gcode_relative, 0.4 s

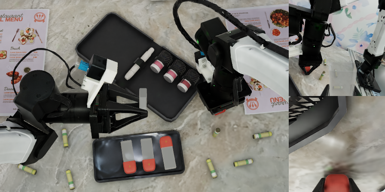R 296 -182 18, -14 -5 -99, 37 -93 -1, 29. L 237 1 180, -1 -100 -1, -90 0 43, 25. Camera 3 -4 850, 36 0 -93, 0 -100 0

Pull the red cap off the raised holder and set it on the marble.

T1 G91 G1 X-0.1 Y0.1 Z0.5 A0.2 B-0.1 C-0.2 S42.3
T2 G91 G1 X0.0 Y0.0 Z0.0 A0.0 B0.0 C0.0 S0.0
